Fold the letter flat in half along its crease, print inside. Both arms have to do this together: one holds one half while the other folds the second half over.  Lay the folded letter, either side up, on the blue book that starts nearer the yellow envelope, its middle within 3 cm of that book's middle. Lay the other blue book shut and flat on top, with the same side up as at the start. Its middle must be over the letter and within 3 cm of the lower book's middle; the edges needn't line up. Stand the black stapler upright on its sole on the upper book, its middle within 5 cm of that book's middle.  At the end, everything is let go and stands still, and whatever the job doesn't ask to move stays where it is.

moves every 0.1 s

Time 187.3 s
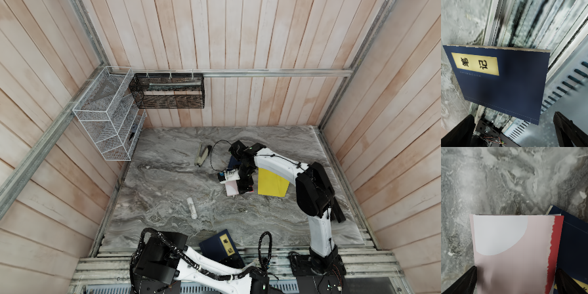C550 R521705363481598500488498599085 L509704274481592534540539417087

R509508537497520498500
R508508533497519498500
R508510535497519498500
R508510536496520498500
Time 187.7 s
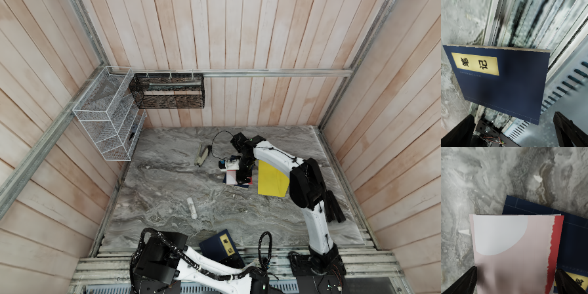C550 R523706376482598503506498600085 L509704274481592534540539417087

R508511534496519498500
R508512530497518498500
R509513522496516498500
R507512517496514498500
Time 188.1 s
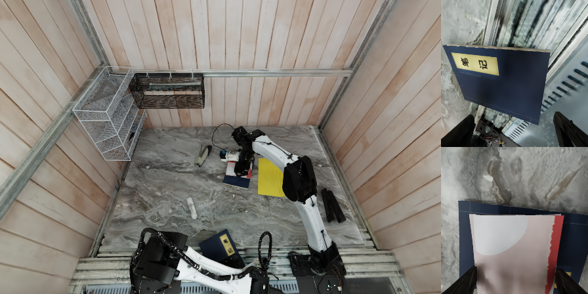C550 R524708386482598505521498598085 L509704274481592534540539417087

R506511510497510498500
R506514505497506498500
R505516501497504498500
R504518502497503499500
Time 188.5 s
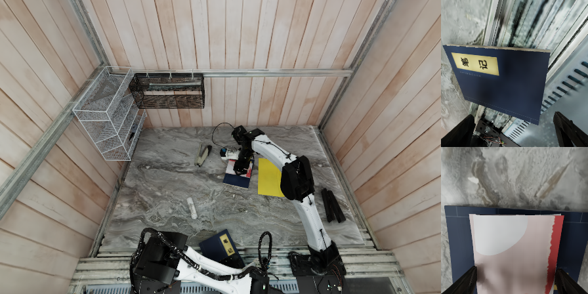C550 R524709388483598505527499596085 L509704274481592534540539417087

R504517502498502499500
R504518502
R504518501
R504521500498502499500
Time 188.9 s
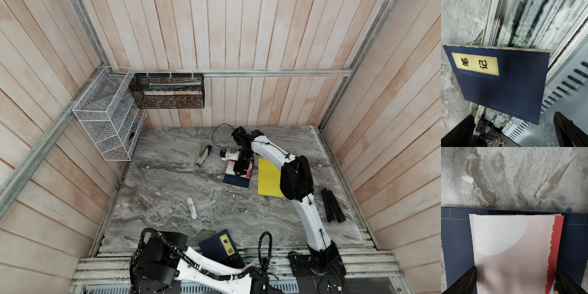C550 R524711389483598506527499596085 L509704274481592534540539417087

R504521500498502499500
R504517500498502499514
R504516499498502499509
R505515499497502499506
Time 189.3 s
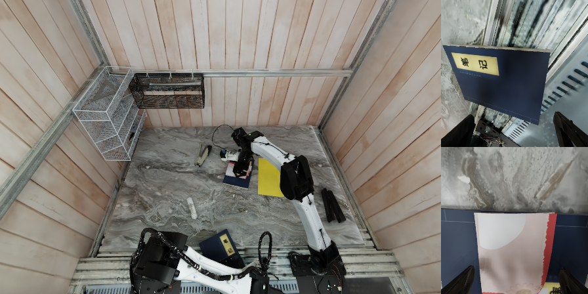C550 R524712389483598506527499596092 L509704274481592534540539417087

R505515498497502499500
R505514498497502499500
R505514498497502499500
R504512498497501499500
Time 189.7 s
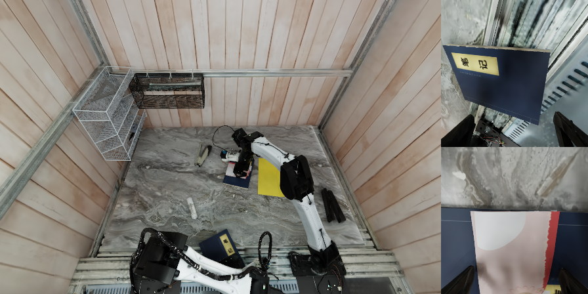C550 R525714389484599505528500596092 L509704274481592534540539417087

R502508499
R500504499
R500502499
R500502499
R500502499
R500502499
R500502499
R500502499
R500502499
R500502499
R500502499
R500502499
R499497498
R499493497
R499484497
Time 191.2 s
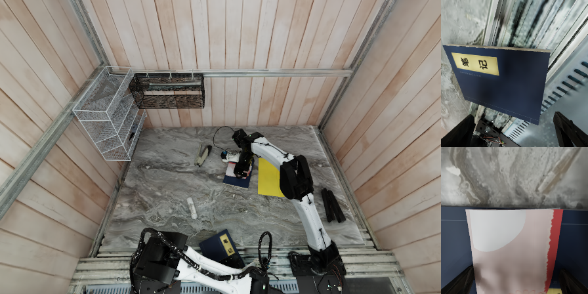C550 R525715389484599504529501596092 L509704274481592534540539417087

R499475498
R496463492500498501495
R494452485500496502495
R489458473498492503500
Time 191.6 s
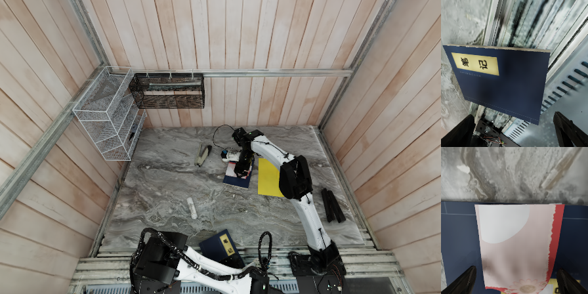C550 R526713387486599500528504596088 L509704274481592534540539417087

R484462462497489505500
R479464454498485507500
R482464463500488507500
R481463466501488509500
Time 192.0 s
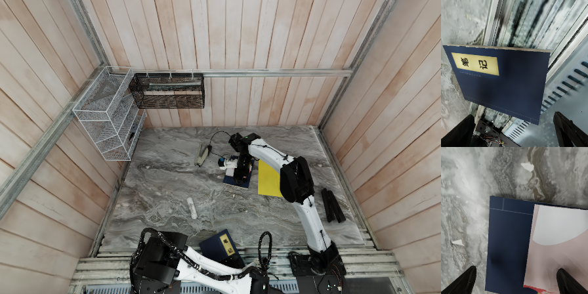C550 R522712375485598490518513598088 L509704274481592534540539417087

R481466467501488509500
R481469459499486509500
R481469468501488509500
R479469467501487510500
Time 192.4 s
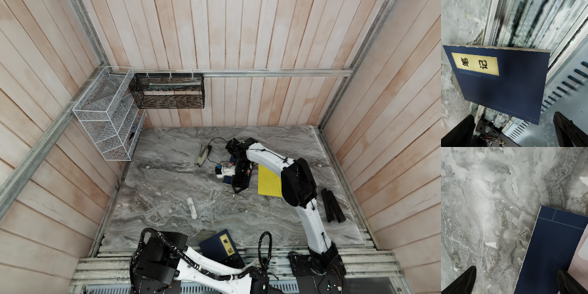C550 R519711364483597483508519598088 L509704274481592534540539417087

R480470465501487510500
R479471458499485510500
R481470467500488510500
R480470466500488510500
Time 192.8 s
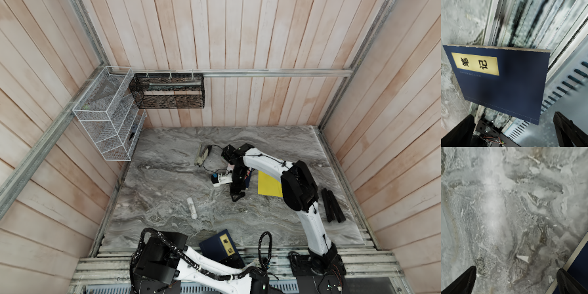C550 R514711353482595476496524597088 L509704274481592534540539417087

R482472464499487510500
R481472457498486510500
R482472465499488510500
R482472464499488510500
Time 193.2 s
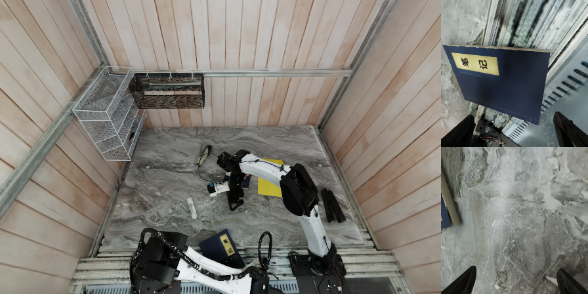C550 R510710342482593469484529595088 L509704274481592534540539417087

R482473462498488510500
R481473455497486510500
R484473464498488510500
R484473463498488510500
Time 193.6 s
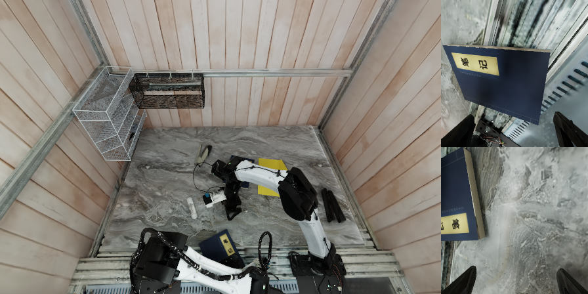C550 R506710332483591463474533591088 L509704274481592534540539417087

R484473462497488511500
R482474455496486511500
R484474462497488510500
R485474465497489510500
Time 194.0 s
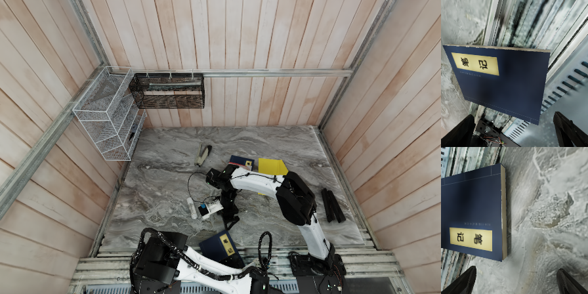C550 R502710321485588456463536585088 L509704274481592534540539417087

R488474470497491510500
R489475470497491509500
R489475471497491509500
R490474474498492509500
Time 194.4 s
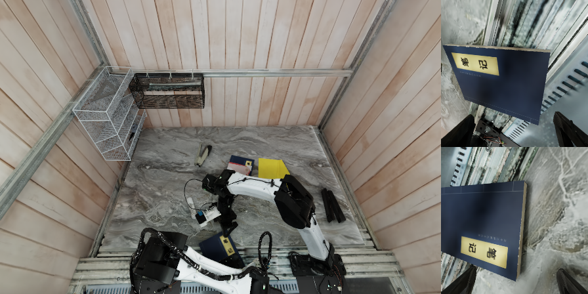C550 R499710314485586452455538581088 L509704274481592534540539417087

R492475480498494508500
R493476483499495507500
R494477484499495507500
R494477484499495507500
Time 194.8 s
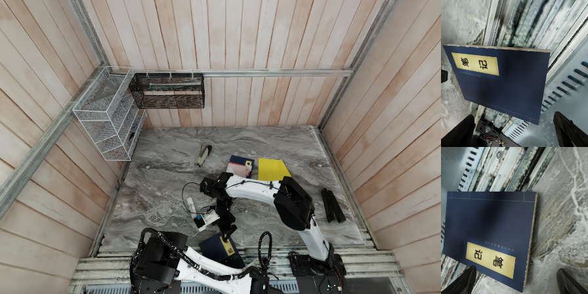C550 R498709310486585449451539578088 L509704274481592534540539417087

R494477483499495507500
R494478483498495507500
R495478485499496507500
R496479488499497506500
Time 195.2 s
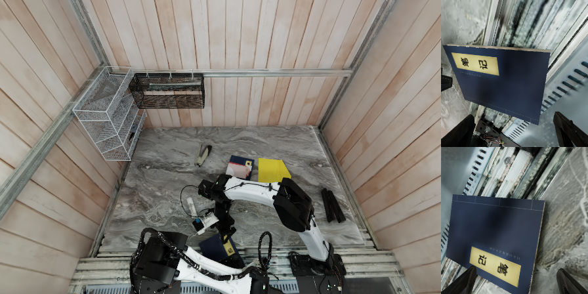C550 R497709307486584448449539576088 L509704274481592534540539417087

R497479491500497506500
R497479492500498506500
R497479492500498506500
R497479492500498506500
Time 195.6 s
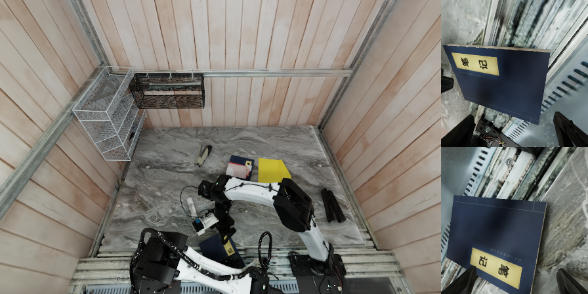C550 R497709307486584448448539576088 L509704274481592534540539417087

R497479493500498505500
R498483496500498504500
R500491498
R501497500
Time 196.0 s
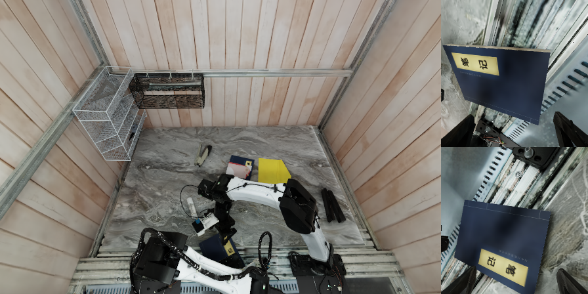C550 R496704305483583447445536575088 L509704274481592534540539417087

hold
hold
R498499502
R498499502
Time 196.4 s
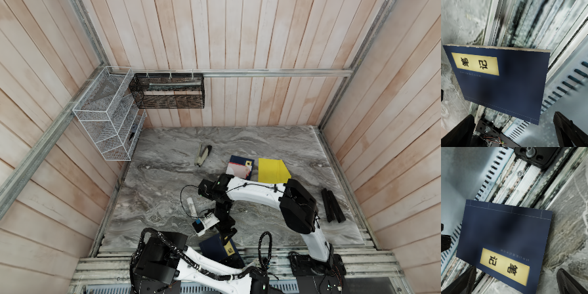C550 R496704305484583447445537575088 L509704274481592534540539417087

R498500502
R499502501
R500502501
R500502501
R500502501
R501509499500501500500 L499507500
R501516497500502500500 L498514500
R502521496 L498518501500499499500
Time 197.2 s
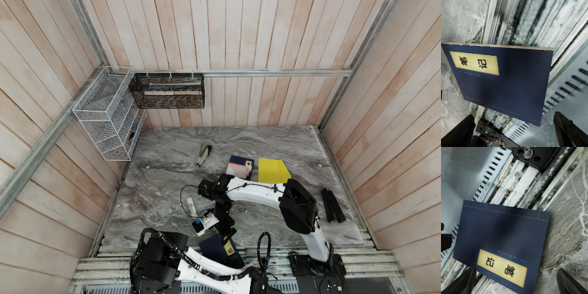C550 R496705305483583447445536575088 L507706275480592534540540417087

R503521494 L500518500
R501518495 L504516500
R500516495 L505515500
R500512496 L505512500
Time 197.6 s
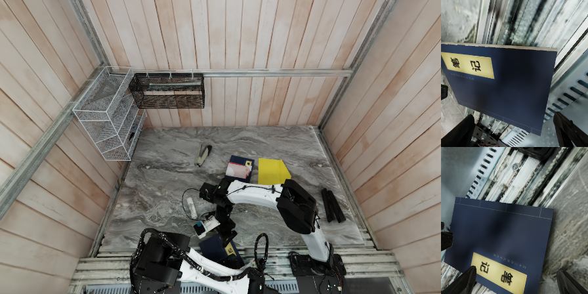C550 R496709304482583448445536575088 L507709275481592534540539417087

R501512495 L504512500
R502513495 L503513501
R503514494 L502513501
R503514494 L502514502
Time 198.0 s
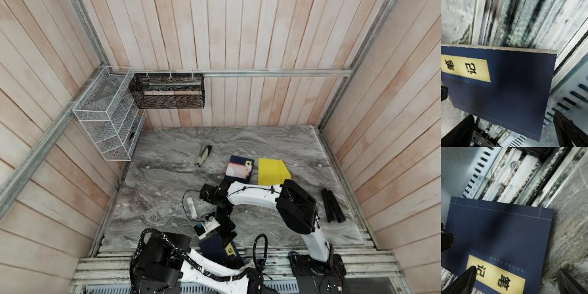C550 R496711304481583448445535576088 L507711275482592534540538417087

R503515494 L502514502
R503514494 L502514502
R503512495 L502512502
R503510495 L502510501
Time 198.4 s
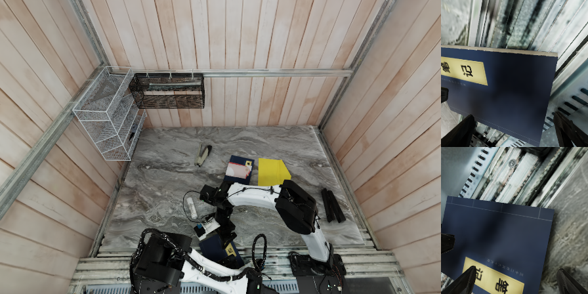C550 R496713304481583448444534576088 L507713275483593534541538417087

R504510495499501497500 L502508501
R504510495498501497500 L502508501
R504510495498501497500 L501508501
R504508496499501497500 L501507501
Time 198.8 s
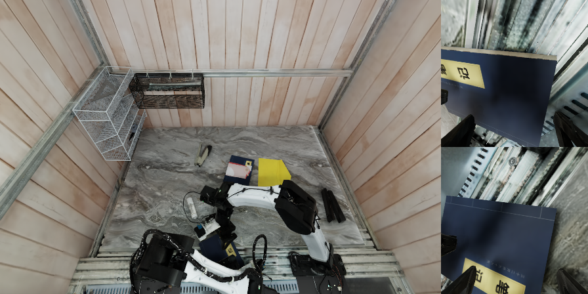C550 R496714303481583448445535576088 L507714275482592534541538417087

R503507497 L501504501
R502505498 L501503501
R502505498 L501503501
R502505498 L501503501
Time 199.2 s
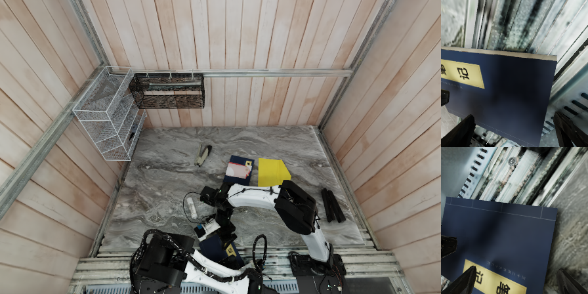C550 R496714303481583448446535576088 L507714275482592534541538417087

R502505499 L501503501
R502505499 L501503501
R502505499 L501503501
R502505499 L501503501
R502505499 L501503501
R502505499 L501503501
R502505499 L501503501
R502504499500499499486 L501503501500500501486
R502504499500499499486 L501502501500500501486
R503503498500500498479 L500501501500500501478
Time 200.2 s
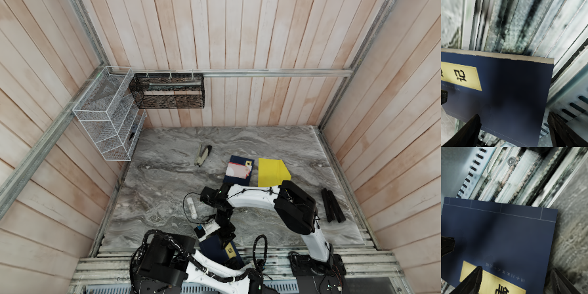C550 R496715303481583448446535576071 L508715275482593533541538417071

R503501499499500498486 L499499502501500501486
R503500500500500498478 L499498501501500501479
R504498498499500498485 L497496503502501501486
R506497497498500497492 L496495505503501502492
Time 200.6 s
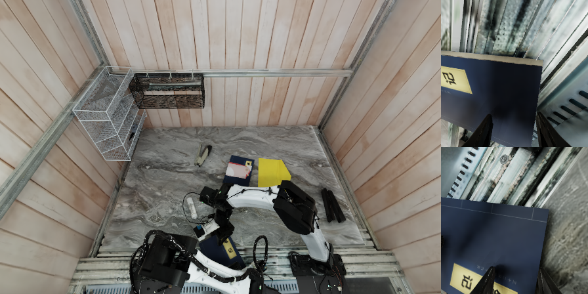C550 R495716304479584450445532577047 L509716273483594530542534416048

R508495494496500496500 L494493507504501503500
R508493494496500496500 L494491507504501502500
R508491494496500496500 L494489507504501502500
R506488494497500497500 L493486507504501503500
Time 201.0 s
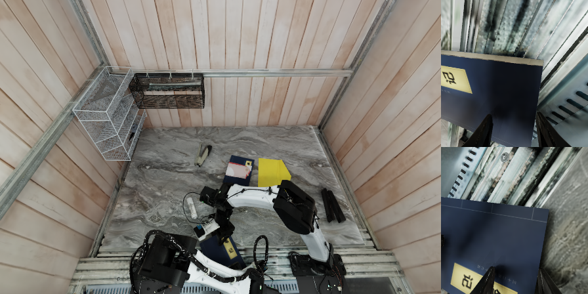C550 R496716304481584450446533577047 L510716273484594530543534416048

R505484494497500498500 L492482507504501503500
R504477494497500499500 L491475507504501503500
R503470495 L490470508504501504500
R502464495 L489465508504501503500
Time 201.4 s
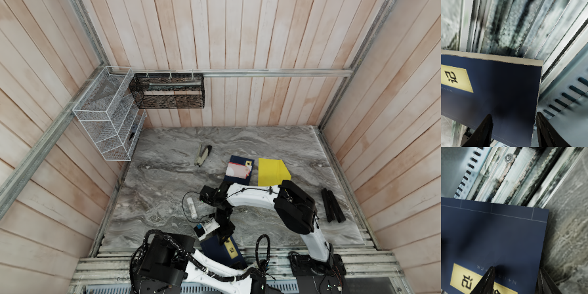C550 R496714304482584449447535577047 L510713273484594530543534416048

R502461495 L489463508504501503500
R501466495 L488471508504501503500
R501471495 L488479508504501503500
R501475495499499503500 L488486508504501503500
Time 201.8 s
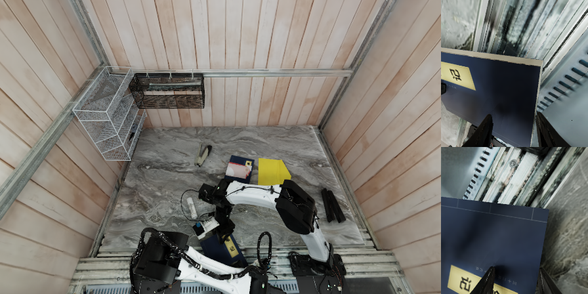C550 R497710304484584448448537577047 L511707273484594530543534416048

R501476495499499503500 L488488508504501504500
R501476495499499503500 L488488508504501503500
R501478495499499503500 L489489508504501503500
R502484495 L490490507504501503500
